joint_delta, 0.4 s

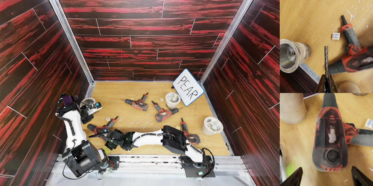R joints 79 131 96 -8 12 12, 141 278 58, 33 65 -68, 89 -45 -1, 81. L joints 31 72 67 -66 20 86, 252 392 189, 43 -13 -89, -78 -56 -29, 4. Camera -134 62 897, 63 0 -78, 0 -100 -1

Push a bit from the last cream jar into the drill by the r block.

R490550545502497492501 L500500500500500500496
